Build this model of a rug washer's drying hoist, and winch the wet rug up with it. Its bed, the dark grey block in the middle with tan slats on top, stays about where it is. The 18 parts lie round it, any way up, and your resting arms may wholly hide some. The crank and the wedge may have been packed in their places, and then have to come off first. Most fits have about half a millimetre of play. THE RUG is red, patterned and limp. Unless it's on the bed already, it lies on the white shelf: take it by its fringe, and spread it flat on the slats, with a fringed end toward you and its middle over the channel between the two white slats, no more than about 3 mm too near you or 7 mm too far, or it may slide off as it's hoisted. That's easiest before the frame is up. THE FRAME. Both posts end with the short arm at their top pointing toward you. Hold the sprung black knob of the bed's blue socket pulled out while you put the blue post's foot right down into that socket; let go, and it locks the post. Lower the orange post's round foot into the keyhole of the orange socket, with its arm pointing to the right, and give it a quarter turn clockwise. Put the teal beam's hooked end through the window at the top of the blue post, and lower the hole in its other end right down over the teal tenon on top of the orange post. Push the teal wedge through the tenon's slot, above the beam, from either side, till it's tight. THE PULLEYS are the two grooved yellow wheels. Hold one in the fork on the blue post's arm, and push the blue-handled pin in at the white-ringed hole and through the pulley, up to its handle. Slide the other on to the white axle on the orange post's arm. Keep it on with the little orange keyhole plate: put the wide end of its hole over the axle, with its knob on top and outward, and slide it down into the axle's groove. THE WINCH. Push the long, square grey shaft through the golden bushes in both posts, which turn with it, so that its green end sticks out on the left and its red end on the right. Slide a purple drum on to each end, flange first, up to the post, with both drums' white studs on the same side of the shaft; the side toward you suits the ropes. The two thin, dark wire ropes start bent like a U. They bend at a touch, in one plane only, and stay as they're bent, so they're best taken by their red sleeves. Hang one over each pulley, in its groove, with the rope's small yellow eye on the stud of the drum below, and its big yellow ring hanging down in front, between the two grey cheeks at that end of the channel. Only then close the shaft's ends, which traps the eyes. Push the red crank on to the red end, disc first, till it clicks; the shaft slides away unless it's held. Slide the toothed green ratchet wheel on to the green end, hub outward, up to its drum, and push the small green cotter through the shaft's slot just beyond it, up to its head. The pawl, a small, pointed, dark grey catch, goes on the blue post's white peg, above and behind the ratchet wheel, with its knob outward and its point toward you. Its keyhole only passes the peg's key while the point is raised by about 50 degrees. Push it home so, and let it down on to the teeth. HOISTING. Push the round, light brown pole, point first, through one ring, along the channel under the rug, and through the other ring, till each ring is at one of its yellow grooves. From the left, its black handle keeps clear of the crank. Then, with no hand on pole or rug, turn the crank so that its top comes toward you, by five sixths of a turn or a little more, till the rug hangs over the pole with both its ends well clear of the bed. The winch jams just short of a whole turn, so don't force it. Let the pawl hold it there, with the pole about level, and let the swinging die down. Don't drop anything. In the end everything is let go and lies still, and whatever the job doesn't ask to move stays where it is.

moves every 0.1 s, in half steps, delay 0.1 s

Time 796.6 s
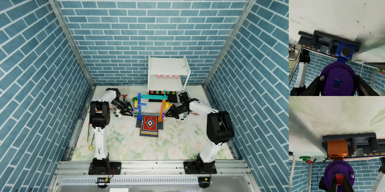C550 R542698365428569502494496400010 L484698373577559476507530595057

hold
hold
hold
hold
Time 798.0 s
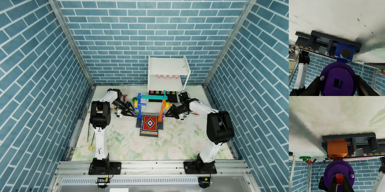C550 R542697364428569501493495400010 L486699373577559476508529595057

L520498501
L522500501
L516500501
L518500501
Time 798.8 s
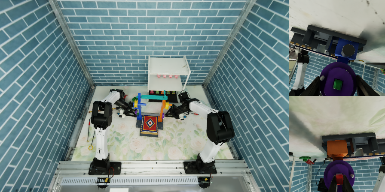C550 R542697364428569501493495400010 L491698372578558476508529595057

L514500501
L516500501
L518500501
L516500501
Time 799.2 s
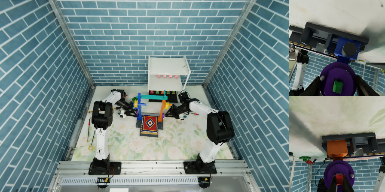C550 R542697364428569501493495400010 L493699372578558476508529595057

L518500501
L518500501
L514500501
L512500501
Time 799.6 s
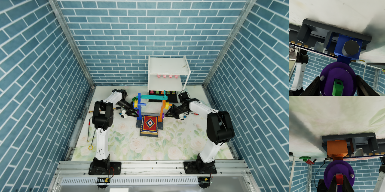C550 R542697364428569501493495400010 L495698372578558476508529595057

L506500502
L506500502
L506500502
L506500502
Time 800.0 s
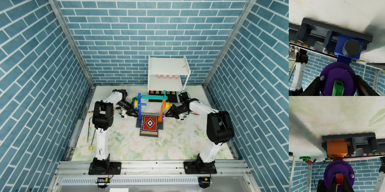C550 R542697364428569501493495400010 L496699372578558476507530595057

L506500502
L506500502
L506500502
L504500502
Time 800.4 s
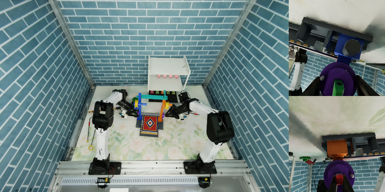C550 R542697364428569501493495400010 L496699372577559476506530595057

L504500502
L504500502
L504500502
L504500502
L502498500
L500498500
L500498500502500498516
L500498500502500498516
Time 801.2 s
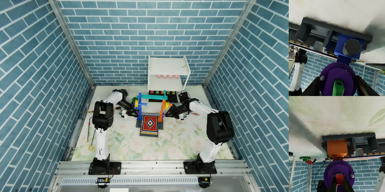C550 R542697364428569501493495400010 L496699372577559476506530595057

L500498500500500498514
L492498499
L484496499
L486498497
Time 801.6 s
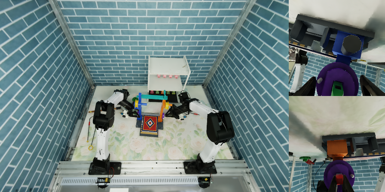C550 R542697364428569501493495400010 L498699372577559476508528596071

L468484502
L453470509
L437466510504504504500
L430474505512510505500
L423500487519518513500
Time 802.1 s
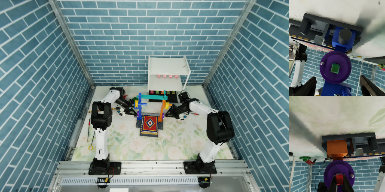C550 R542697364428569501493495400010 L491693375579558479506526596071

L416514478527524518500
L412516476536530522500
L408516474540532523500
L406518476540536523460
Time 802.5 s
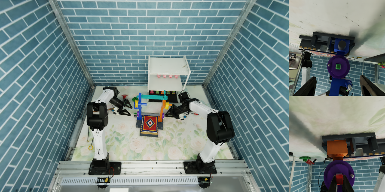C550 R542697364428569501493495400010 L479693373574565482512514598071

L404522478538538526460
L404526478536540526471
L404526476534540528491
L404524476532542528495
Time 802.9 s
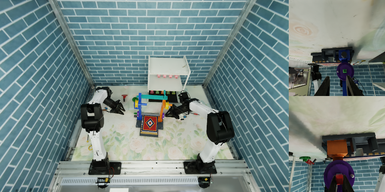C550 R542697364428569501493495400010 L466695371565574486524497597026

L402522478530544528500
L400522481528546528500
L400522477524548528500
L402522474522548529500
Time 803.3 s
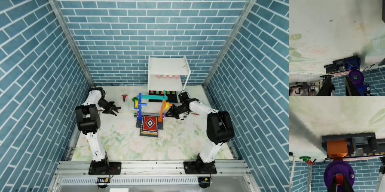C550 R542697364428569501493495400010 L452697368555583488540486590024

L402520473520550529500
L402518473516552529500
L400518475514552529500
L400516477512552529500
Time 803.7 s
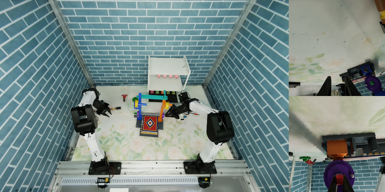C550 R542697364428569501493495400010 L439700365544589488558482579024

L398516479510554529500
R500502500 L396514481508554528500
R498504502 L397514483506556528500
R498504502500500500516 L395516485502556526500
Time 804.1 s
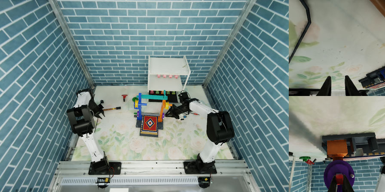C550 R542697364428569501493495400010 L425702361531594486575485565024

R500504502500500500516 L395522483498556526500
R510496501500500498513 L401526483493554522500
R522498499 L411530482489550521500
R528496496496502494500 L423528485489544517500
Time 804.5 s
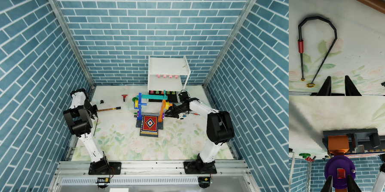C550 R541695365426567502495497400025 L412702358519597484588491546024

R526500494496502494500 L445522490489534513500
R523504490493502492500 L451520493489530511500
R521506489493502492500 L455520493489526511500
R521506491493502492500 L455522491489524511500
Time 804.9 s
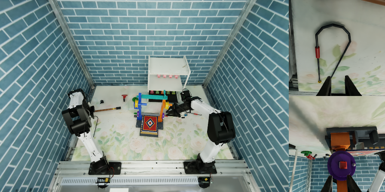C550 R543693366426567502495498400025 L405704357512597480594495534024

R524506492493504492500 L457520491489520509500
R522506493493504492500 L459520493491518509500
R519508491493502492500 L462520495491518509500
R519508491493502492500 L464520494491518509500
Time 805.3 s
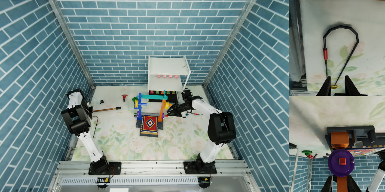C550 R545691366426567502495498400025 L401704356508597478596498527024

R519508491493502492500 L464520496491518509500
R517510491493502492500 L468520498490514507500
R515512491494502494500 L474520498492510507500
R513514491496502494500 L478518497492508505500
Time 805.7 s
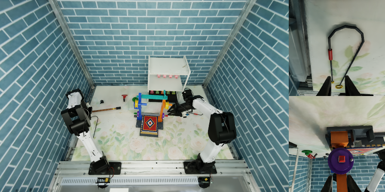C550 R546690366426567502495497400025 L398704355506597477597499522024

R514514493496504494500 L480518497492506505500
R514516493493504492500 L482518497492506505500
R514518493493504492500 L482518497492506505500
R511518491493504492500 L486516497492506505500
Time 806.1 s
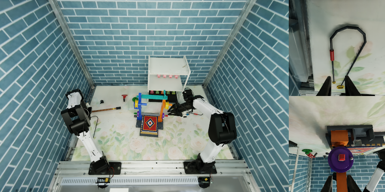C550 R546690366426567502495498400025 L397705355505597476598500521024

R510518493493502492500 L490508499496504504500
R507518491494502494500 L492502501
R506514494494502494500 L496498502
R504512496 L498498504
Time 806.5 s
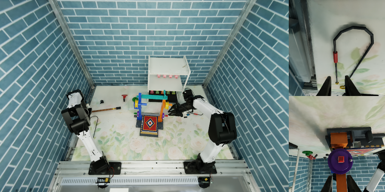C550 R547691365427569502494497400025 L396707354503596473598502519024

R502508498 L498498504
R500506498
R500504500
hold
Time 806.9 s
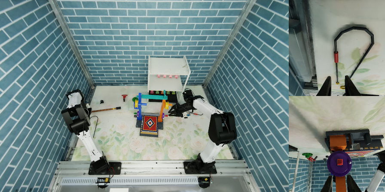C550 R548692365428570502494496400025 L395707355503596473598503519024

L500520496
L499536492
L501540488
L501538488
L500530494
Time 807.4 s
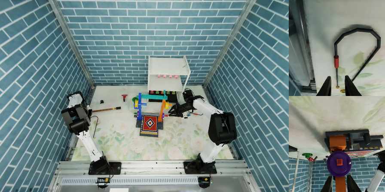C550 R548692365428570501494496400025 L395711353503596473598502519024

L500528494
L499524492
L499520492
L501520492
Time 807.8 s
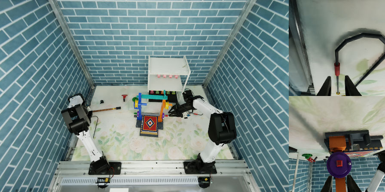C550 R548692365428570501494495400025 L395715353503596474598503519024

L503518492
L503520490
L503518490
L503512492
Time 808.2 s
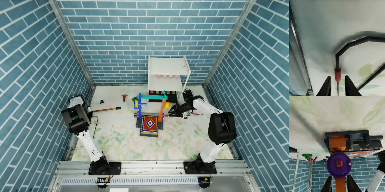C550 R548692365428570501494495400025 L395717352502597474598503519024

L503508492
L503506492
L505506490
L505504490
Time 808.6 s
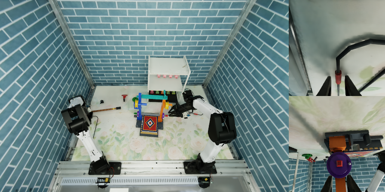C550 R548692365428570501494495400025 L395718353502597475598503519024

L503502492
L504502494
L504502494
L504502494498500500476
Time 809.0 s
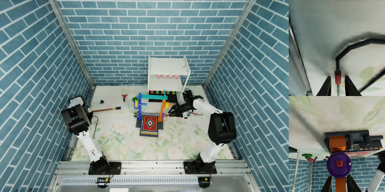C550 R548692365428570501494495400025 L395718352502597475598503519024

L504502494498500498476
L502502496498500500492
L502502496498500500493
L502502496498500500493
L502502496
L502502496
L502488496
L502474496
L502448496
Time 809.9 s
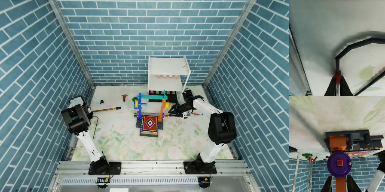C550 R548692365428570501494495400025 L395718352503597474598502519008

L502422498
L498426504
L498440506
L500458500
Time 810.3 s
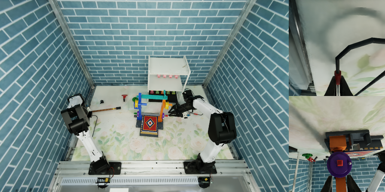C550 R548692365428570501494495400025 L395713351503596472598502519008

L500468502
L498470506
L498470506506500502493
L497472508506500502493
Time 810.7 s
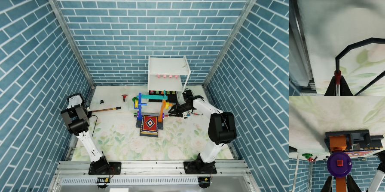C550 R547692365428570501494495400025 L396712350504596471598502519008

L498478506
L500490504
hold
L502504500
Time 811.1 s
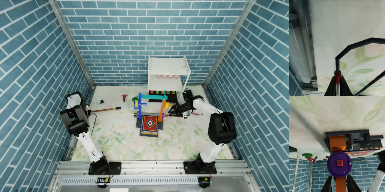C550 R547692365428570501494495400025 L395708351502596474598503519008

L502504502
L502504500
L500504500
L500504500
L500504500
L500504500
L500504500
L500504502
L500504502
L500504502
L500504500
L500504502
L500504500
hold
R500496494514490495500
R501494490525482490500
R501490484535474486500
R503486482543468481500
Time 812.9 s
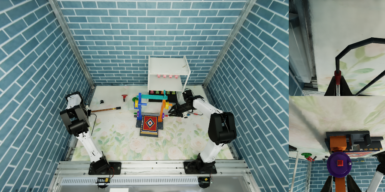C550 R548692365429570501497499400025 L395708351502596474598503519008

R503486478547466479500
R503490478549464479500
R505494478549464477500
R505494482549464477500
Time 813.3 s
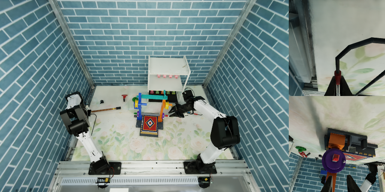C550 R548690361434575504512517402025 L395708351502596474598503519008

R505492486551464477500
R505490488551464477500
R505490488553464476500
R505490488553464476500
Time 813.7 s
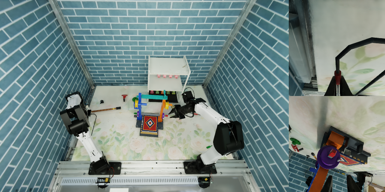C550 R548689358439579509530534411025 L395708351502596474598503519008

R505490488553464476500
R505490492553464476500
R506490494553464478500
R506488496555464478500
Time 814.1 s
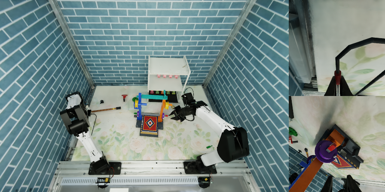C550 R549688355444581515548547426025 L395708351502596474598503519008

R506488496555466478500
R504486496555466478500
R502484496555466478500
R502484498555464478500
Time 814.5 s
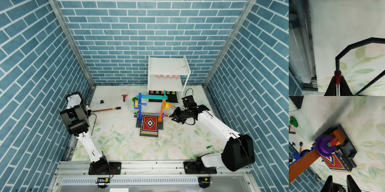C550 R549687352447582523563556445025 L395708351502596474598503519008

R502484500555464478500
R502484500557466478500
R502484500557466478500
R500484500557466478500
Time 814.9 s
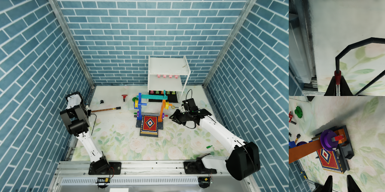C550 R550685349449581530575559469025 L395708351502596474598503519008

R498482504557466478500
R498482504557466478500
R496482504557466478500
R496480504557466480500
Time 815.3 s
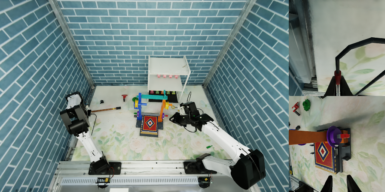C550 R550685347450578538583556495025 L395708351502596474598503519008

R494480504557466480500
R494480504557466480500
R492480503557466480500 L524488504510508493493
R490480503557466480500 L549476509519518485493
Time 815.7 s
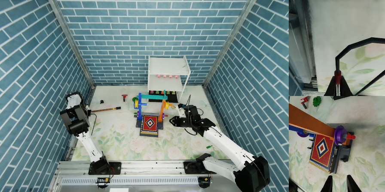C550 R550684346449574544586547520025 L395709351503596474598502519008

R488480503557466480500 L567460514529526478493
R488480505557466480500 L572436525541530477493
R486482505557466482500 L576426533547534477493
R482482505557466482500 L582428533547534477493
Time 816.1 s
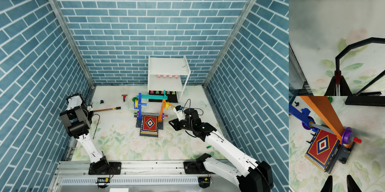C550 R548683344447569549584533543025 L403707350512597481599489509008

R476484504555466482500 L584436530544534473493
R472484506555466480500 L584440530544534473493
R470486508555466480500 L584440530544534473493
R467488510557468480500 L586438528544536473493
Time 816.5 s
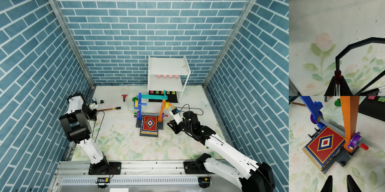C550 R545684343444565551576516563025 L414700352523597496597476491008

R465490514557472480500 L588434528546536471493
R461490517559474480500 L588434528546536471493
R459490523559480480500 L588434526546536471493
R460490527561482480500 L590432526546536471493
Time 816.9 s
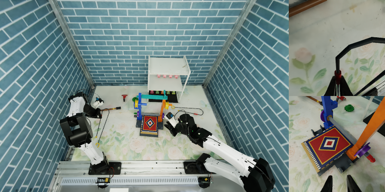C550 R540686343442562553564494577025 L425694354537593507590467471008

R458486531561486482500 L590432524546536469493
R458482535563488482500 L592430524548534469493
R456478535563490484500 L592430522548534469493
R456476537565492484500 L592428522548534469493
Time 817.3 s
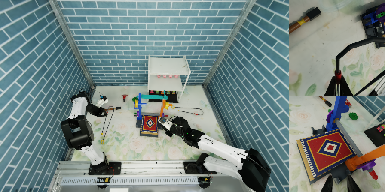C550 R533689345443557559551470580025 L436689357551585514578461451008

R456474537565494486500 L592426522548534469493
R455472539567496487500 L590426520548534467493
R455468539567498487500 L589426518548536467493
R455466539569498489500 L589426518550534467493
